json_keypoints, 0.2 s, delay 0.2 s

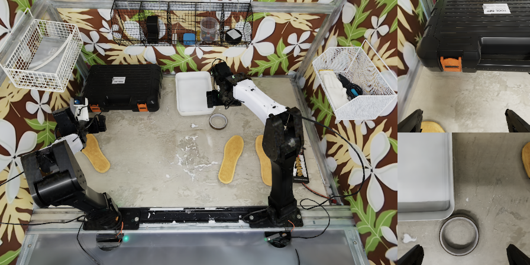R 460 -123 123, 42 0 -91, 5 -100 3, 88. L 391 431 103, 83 3 -56, 4 -100 0, 90. Camera -147 8 871, 52 -3 -85, -2 -100 2
{"right": {"points": [409.5, -122.7, 232.4, 457.1, -69.0, 122.0, 462.9, -177.0, 125.0]}, "left": {"points": [292.2, 426.8, 170.1, 393.8, 375.8, 102.9, 389.1, 485.5, 102.4]}}

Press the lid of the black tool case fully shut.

{"right": {"points": [402.0, -125.3, 247.0, 452.2, -68.8, 138.9, 458.3, -178.4, 140.1]}, "left": {"points": [292.4, 426.7, 170.1, 393.9, 375.7, 102.9, 389.3, 485.4, 102.4]}}
